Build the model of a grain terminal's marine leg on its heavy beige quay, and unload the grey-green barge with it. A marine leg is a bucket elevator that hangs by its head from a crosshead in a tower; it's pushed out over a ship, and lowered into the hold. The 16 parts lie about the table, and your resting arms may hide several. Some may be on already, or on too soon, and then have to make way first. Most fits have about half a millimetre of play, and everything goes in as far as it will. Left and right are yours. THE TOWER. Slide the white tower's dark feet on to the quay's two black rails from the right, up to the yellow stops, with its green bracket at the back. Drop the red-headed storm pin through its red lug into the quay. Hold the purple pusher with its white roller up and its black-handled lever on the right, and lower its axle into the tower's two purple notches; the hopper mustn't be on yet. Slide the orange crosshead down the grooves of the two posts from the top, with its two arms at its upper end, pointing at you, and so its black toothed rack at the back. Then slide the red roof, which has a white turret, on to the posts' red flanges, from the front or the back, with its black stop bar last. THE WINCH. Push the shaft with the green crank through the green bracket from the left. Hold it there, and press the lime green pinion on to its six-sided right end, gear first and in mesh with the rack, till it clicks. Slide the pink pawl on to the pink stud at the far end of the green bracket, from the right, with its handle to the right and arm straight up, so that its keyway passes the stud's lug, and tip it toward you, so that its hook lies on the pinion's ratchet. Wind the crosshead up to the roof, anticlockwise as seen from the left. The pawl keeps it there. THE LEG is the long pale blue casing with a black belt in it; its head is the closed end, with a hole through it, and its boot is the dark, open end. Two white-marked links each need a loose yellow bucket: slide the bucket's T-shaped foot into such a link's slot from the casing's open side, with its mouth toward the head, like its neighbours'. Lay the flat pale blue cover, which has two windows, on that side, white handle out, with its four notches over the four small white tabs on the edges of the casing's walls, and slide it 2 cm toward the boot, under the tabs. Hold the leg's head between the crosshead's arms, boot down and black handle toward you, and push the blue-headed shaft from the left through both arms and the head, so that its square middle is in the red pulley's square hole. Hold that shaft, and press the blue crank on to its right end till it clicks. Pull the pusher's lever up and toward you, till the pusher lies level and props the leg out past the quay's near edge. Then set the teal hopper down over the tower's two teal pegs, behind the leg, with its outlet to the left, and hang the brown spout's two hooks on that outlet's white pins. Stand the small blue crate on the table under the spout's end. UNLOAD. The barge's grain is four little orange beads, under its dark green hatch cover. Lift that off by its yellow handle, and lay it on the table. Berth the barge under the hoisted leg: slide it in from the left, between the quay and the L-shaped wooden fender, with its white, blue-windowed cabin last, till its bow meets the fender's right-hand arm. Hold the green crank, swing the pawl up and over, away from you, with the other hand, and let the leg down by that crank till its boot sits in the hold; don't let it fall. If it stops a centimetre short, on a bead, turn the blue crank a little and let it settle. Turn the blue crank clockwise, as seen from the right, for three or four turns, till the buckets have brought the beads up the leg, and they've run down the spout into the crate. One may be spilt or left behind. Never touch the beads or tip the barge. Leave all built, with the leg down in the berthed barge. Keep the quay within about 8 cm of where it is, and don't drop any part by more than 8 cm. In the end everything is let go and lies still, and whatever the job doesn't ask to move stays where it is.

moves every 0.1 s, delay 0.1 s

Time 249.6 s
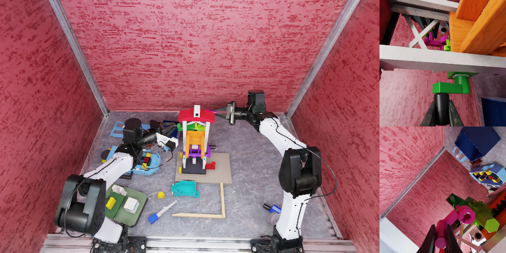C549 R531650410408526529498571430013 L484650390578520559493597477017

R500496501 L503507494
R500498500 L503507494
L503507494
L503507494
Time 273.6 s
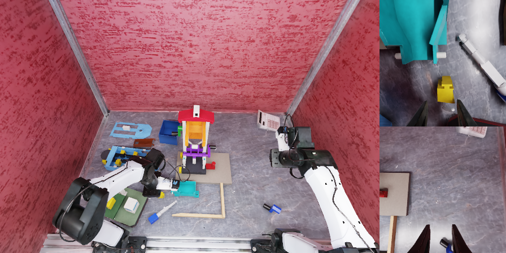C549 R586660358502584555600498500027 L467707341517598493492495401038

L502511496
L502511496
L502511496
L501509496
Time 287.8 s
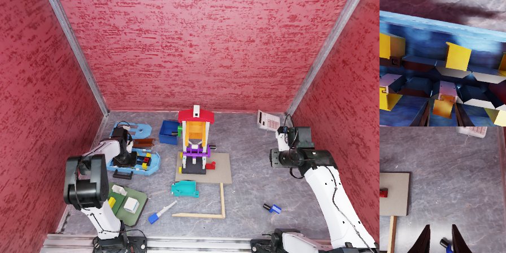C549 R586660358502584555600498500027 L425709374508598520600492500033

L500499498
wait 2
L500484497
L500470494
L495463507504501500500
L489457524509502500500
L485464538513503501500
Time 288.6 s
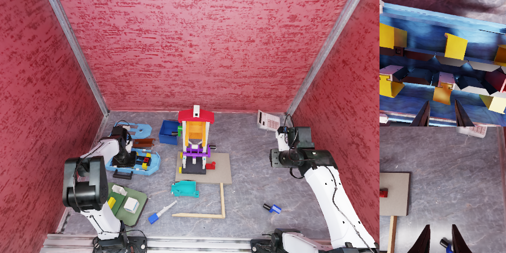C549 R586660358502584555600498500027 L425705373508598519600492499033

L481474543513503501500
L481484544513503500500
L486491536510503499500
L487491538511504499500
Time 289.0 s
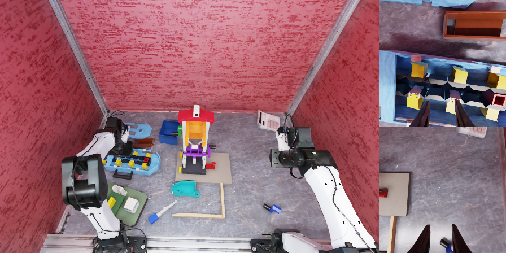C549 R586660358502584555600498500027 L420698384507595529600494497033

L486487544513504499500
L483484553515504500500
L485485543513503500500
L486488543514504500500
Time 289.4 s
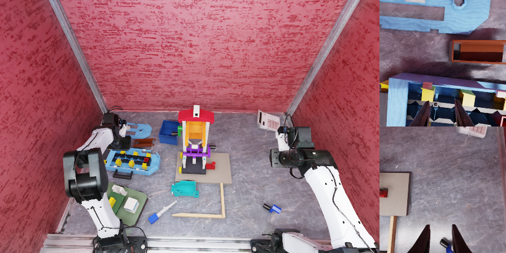C549 R586660358502584555600498500027 L417698394508593536600494494033

L485490545515504500500
L482491553517504500500
L481496556519504500530
L482500556520505500530
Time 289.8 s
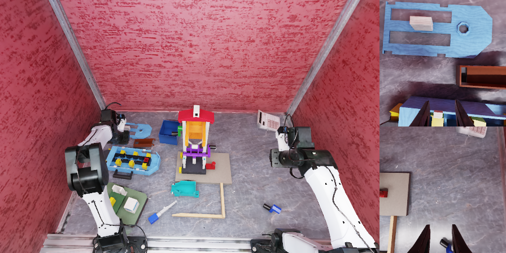C549 R586660358502584555600498500027 L413698405509589545599495490040

L484501553520505500516
L488496544517504500500
L489493541517504500500
L489490538517503500500
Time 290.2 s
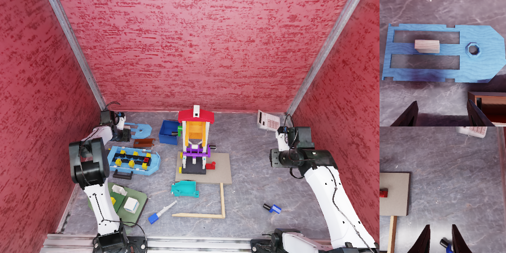C549 R586660358502584555600498500027 L410704415511584553599495487063

L489491537516503500500
L489493532514502500500
L490492529513502501500
L491490526512502501500
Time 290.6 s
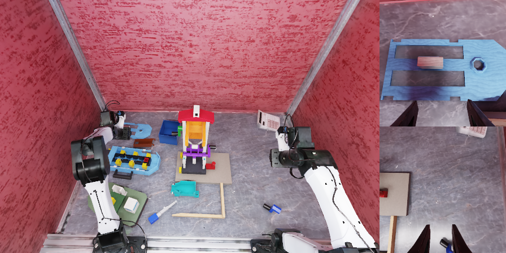C549 R586660358502584555600498500027 L409706422513579560599495485063

L491489525511502501500
L490489524511502501500
L490491523510502500500
L490492521510502500500
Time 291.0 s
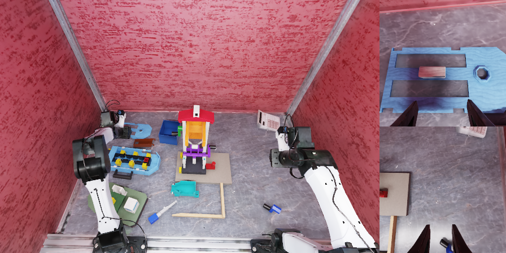C549 R586660358502584555600498500027 L408707425513576564599496484063

L492491518509502500500
L493489516508502501500
L494488514507502501500
L494488513506501501500
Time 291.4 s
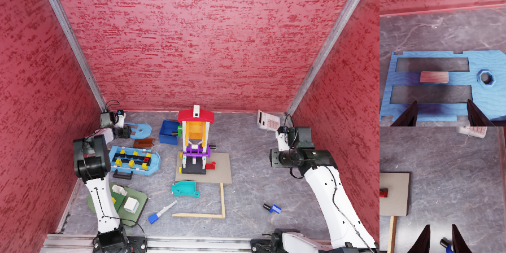C549 R586660358502584555600498500027 L407708427514574566599497483063

L494488513506501500500
L494489512506501500500
L495491510505501500500
L496495506503501500500
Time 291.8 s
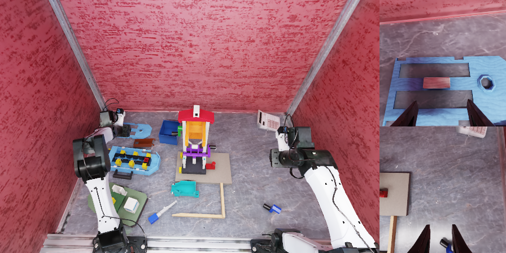C549 R586660358502584555600498500027 L406706429514572568598497483063

L498498503
hold
hold
hold
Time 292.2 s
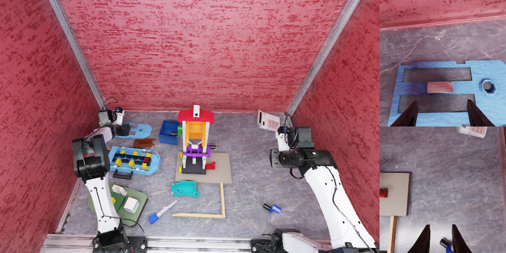C549 R586660358502584555600498500027 L406705431515571569598498482063

hold
L499507506
L499513512
L499514511
L501511511
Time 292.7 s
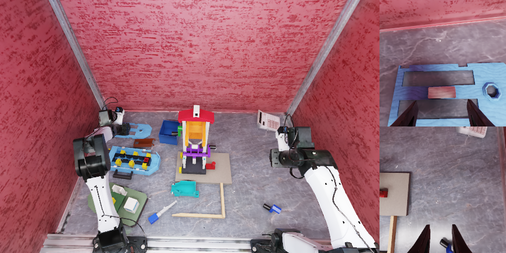C549 R586660358502584555600498500027 L405707433515570569598498482063

L502505512
L502499515
L504500509
L505504501
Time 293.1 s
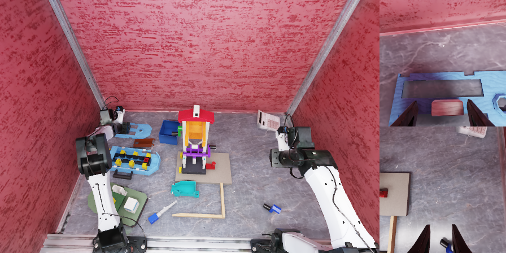C549 R586660358502584555600498500027 L404708438514569571598499482063

L505506497497499500500
L504509496497498500500
L504511497497498500500
L504514497497499500500
L504516498497499500500
L504516498
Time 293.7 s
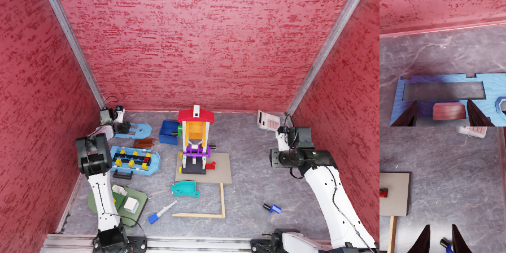C549 R586660358502584555600498500027 L404709438514569571598499482063

L505513499
L504509499
L504506499
L505506499
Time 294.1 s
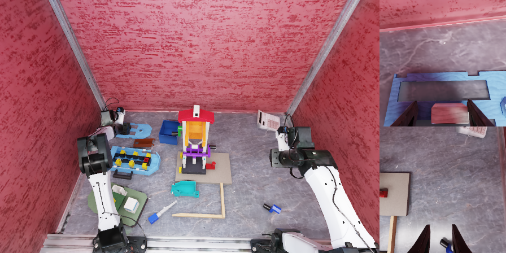C549 R586660358502584555600498500027 L404712438514570570598498482063

L505506498
L505506498498499500460
L505506498498499500460
L504506498498499500460
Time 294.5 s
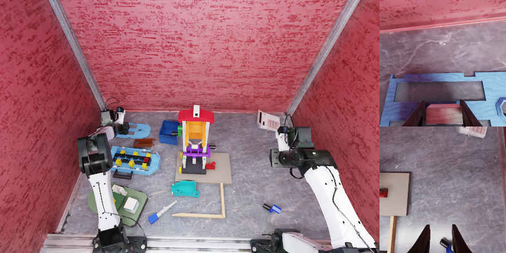C549 R586660358502584555600498500027 L404712438514570570598499482042

L503506497498499500462
L503506497498499500462
L502506497498499500462
L502506497
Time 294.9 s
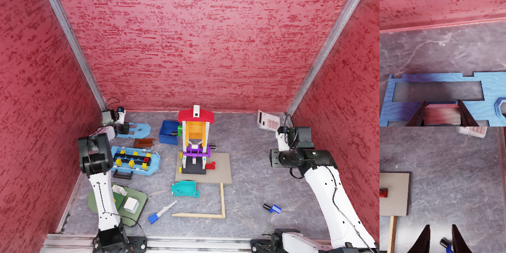C549 R586660358502584555600498500027 L404712439513570571599499483040

L501506497
L501505497
L502505497
L502505497
L502505497
L502505497
L502505497
L502490498
L502475499
L502461500
L501448501
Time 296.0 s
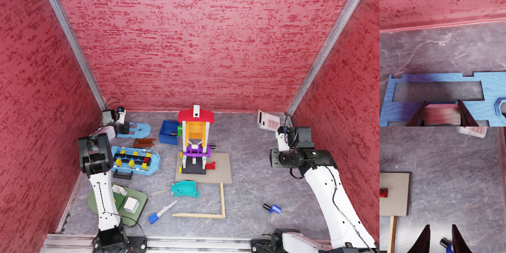C549 R586660358502584555600498500027 L405712439513571570599499484040

L501436501
L501425501504501499490
L499427504507501500490
L504430494510502498490
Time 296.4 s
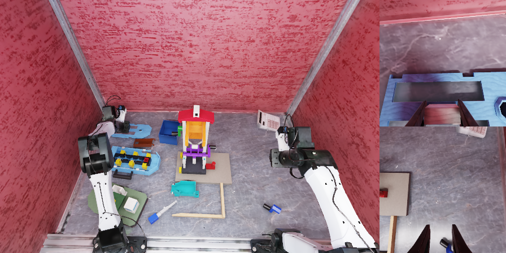C549 R586660358502584555600498500027 L406709436514577562599496484040

L509437483512503496490
L514444471512504493490
L510447483513503494490
L510448488515503495490
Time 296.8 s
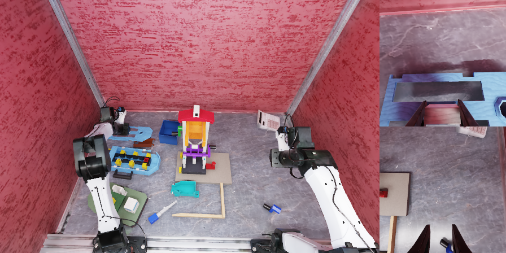C549 R586660358502584555600498500027 L410705426518578560598491482040

L511450487515503496490
L513452476514503495490
L509450485514503496490
L509449487515502498490
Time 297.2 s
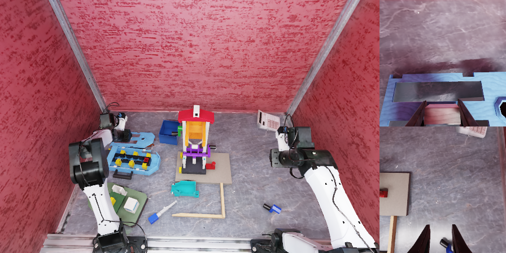C549 R586660358502584555600498500027 L414704415522577559597487481040

L511454484513502500490
L514460472510501501490
L511463479509501500490
L512466479508500502490
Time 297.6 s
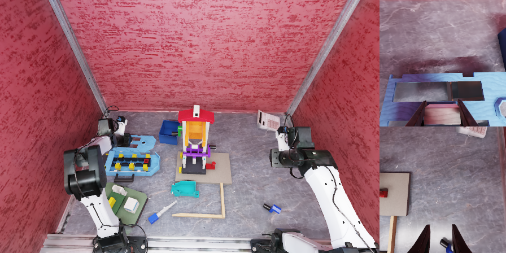C549 R586660358502584555600498500027 L418700406523575562597487479040

L511467479509500503490
L512468471508499504490
L508468479508499503490
L507470481508499503490
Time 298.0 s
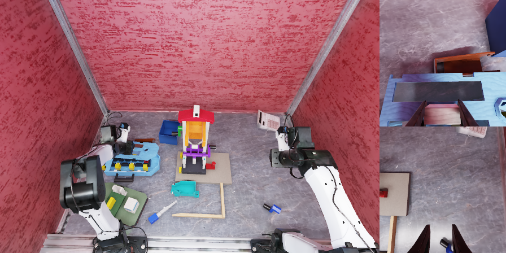C549 R586660358502584555600498500027 L423699395522576561597490478040

L507474481507498503490
L505474486507498503490
L505473490507499502490
L503475492507499501490
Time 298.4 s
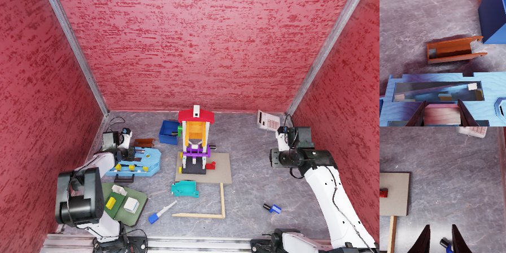C549 R586660358502584555600498500027 L426698386519577561597493479040

L503479491506499501490
L503481492506499501490
L502485498507499501490
L501489502507499500490
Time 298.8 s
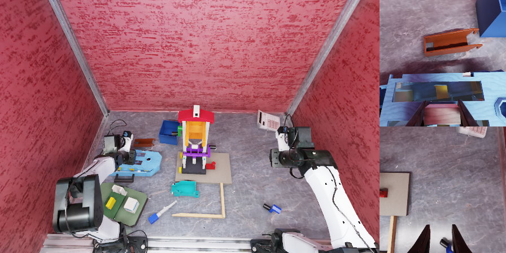C549 R586660358502584555600498500027 L427698382517578561598495479040

L500490504506499499490
L500492504505499499490
L500494504504499498490
L500497503504499498490
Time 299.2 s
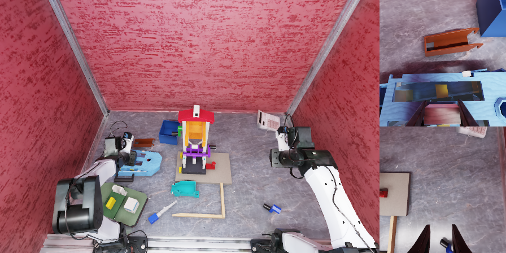C549 R586660358502584555600498500027 L427699382516576563598497479040

L500499503503499498490
L500498503503499498490
L500498502
L500497502
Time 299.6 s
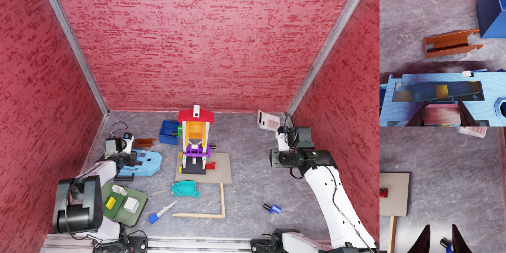C549 R586660358502584555600498500027 L428699382516575564598498479040

L500497501
L500497501
L500497501
L500497501
L500497501
L500493501
L500489501
L500485501
L500482501
L500482501
L500482502
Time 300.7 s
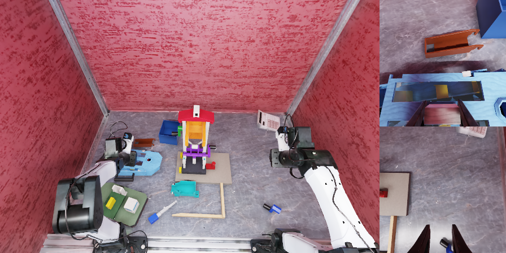C549 R586660358502584555600498500027 L427699382515575564598498479040

L501482500502496498490
L502481498503493498490
L502480495503490498490
L502480494504488498490
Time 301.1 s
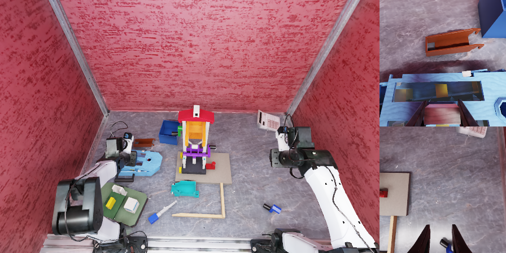C549 R586660358502584555600498500027 L428699381513576564598498482040

L501481496505491498490
L500481500505494498490
L498480503506496498490
L498481506507498498490
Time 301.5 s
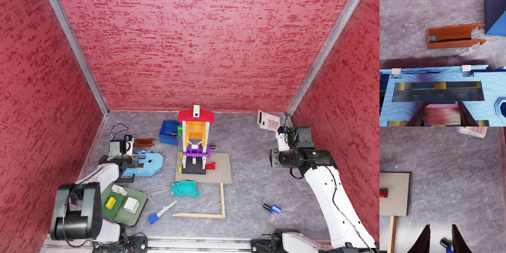C549 R586660358502584555600498500027 L429699378508577563599498490040

L498483507507499499490
L499483508508499499490
L498485508507499499490
L498487508507499499490
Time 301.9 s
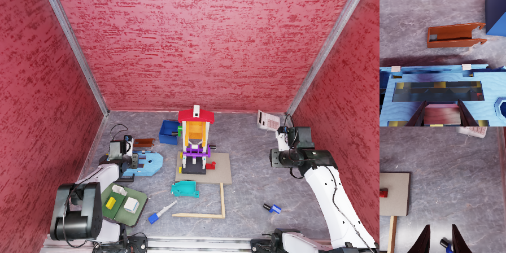C549 R586660358502584555600498500027 L429700378508577563600496491040

L498487508507500500490
L498486508507500500490
L498486508506500500490
L498486508505500500490
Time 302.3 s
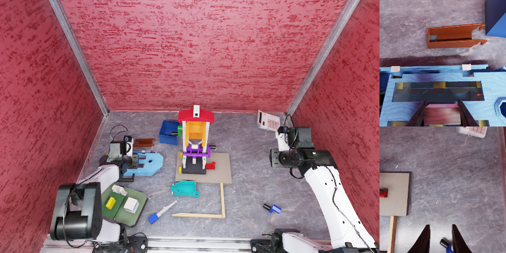C549 R586660358502584555600498500027 L429700378509576564600496491040

L498486507505500500490
L498485507505500500490
L498486507505500500490
L498486507505500500490
L499486507505500500490
L500487507505500500490
L500488506504500500490
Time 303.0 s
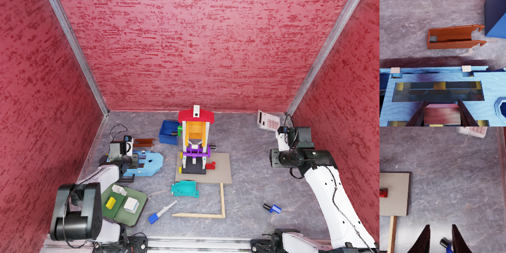C549 R586660358502584555600498500027 L429700378509576565600496491040

L500491506504500500490
L500493505
L500495504
L500496503
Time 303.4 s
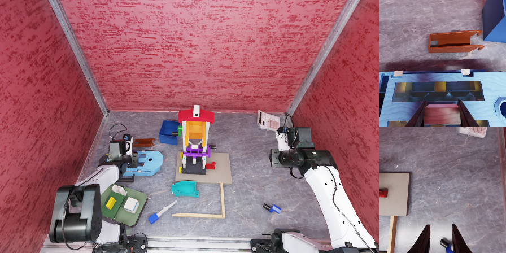C549 R586660358502584555600498500027 L429698379508574567600497491040

L500498502
hold
hold
hold
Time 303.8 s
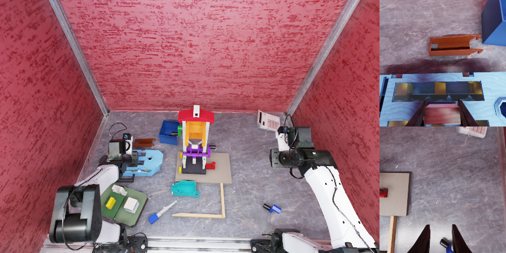C549 R586660358502584555600498500027 L429697380509573568600497491040

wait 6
L499501498
L498501496
L498501496
L498501496
L498502496
L498503496
L498504496
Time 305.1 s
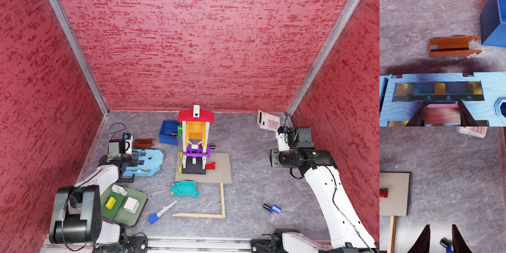C549 R586660358502584555600498500027 L429696380509572568600496491040

L498504496
L499503496
L499504496
L500504496
L500505496
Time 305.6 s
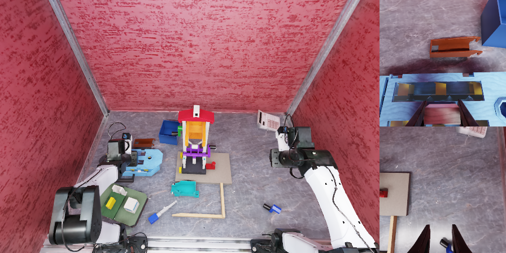C549 R586660358502584555600498500027 L428696380509572569600497491040

L500505497
L500503498
L500502499
hold
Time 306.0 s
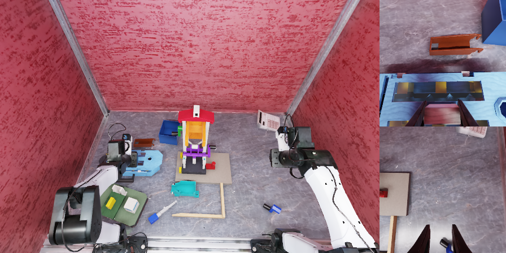C549 R586660358502584555600498500027 L428697379509573568600497491040

hold
L500504499
L500507499
L500508499
L500507501
L500507503
L499508504
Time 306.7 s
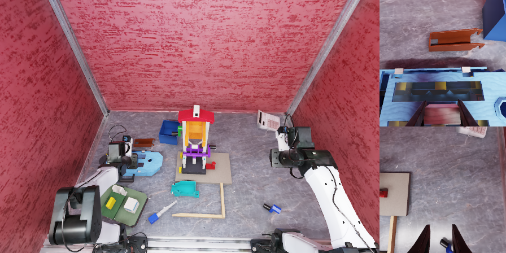C549 R586660358502584555600498500027 L429698378509573567600496491040

L500507504
L500505504
L500503504
L500503503
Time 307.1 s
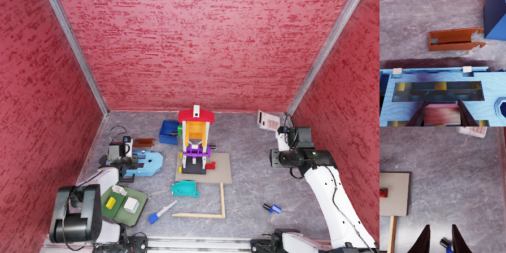C549 R586660358502584555600498500027 L428700378509573568600496491040

L500503503
L500504503
L500503505
L500502506
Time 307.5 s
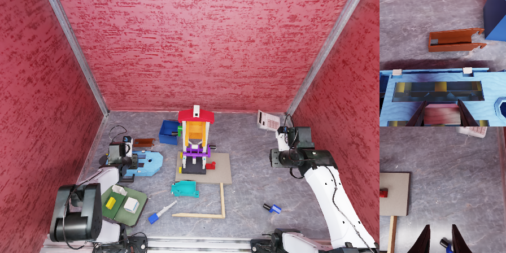C549 R586660358502584555600498500027 L428700378509573568600496491040

L500500506
L499500504
L499500503
L499499502
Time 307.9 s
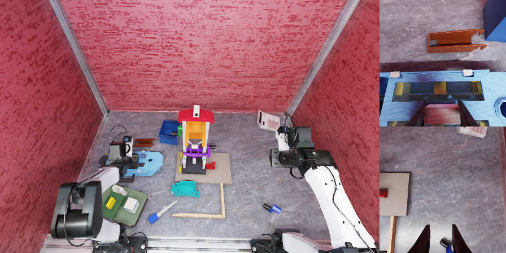C549 R586660358502584555600498500027 L429701379509573568599496491040

L499501501504500500490
L499502500508500500490
L499503500507500500490
L500501500505500500490
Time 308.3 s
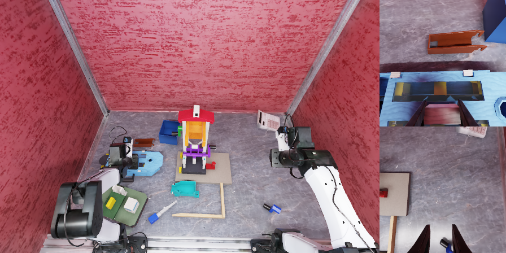C549 R586660358502584555600498500027 L429701379509570571599496490040

L500500500502500500514
L500501500501499500507
L499501500501499500506
L499502498
